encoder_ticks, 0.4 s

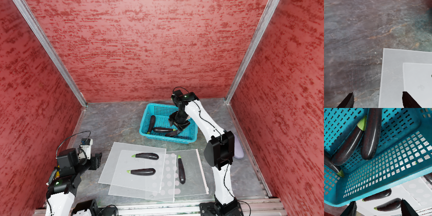R joints 21 123 123 -86 -13 71, 381 -111 168, -1 22 -98, -75 -64 -14, 50. L joints 12 41 32 -33 13 10, 251 317 155, 75 -6 -66, -8 -100 0, 56. Camera -62 -28 881, 64 -1 -77, -4 -100 -1
2292,3442,3442,1072,1901,2855,50,2184,2514,2407,1674,2193,2167,56

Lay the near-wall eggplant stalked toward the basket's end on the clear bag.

2271,3542,3432,1161,1827,2927,50,2184,2514,2407,1674,2193,2167,56
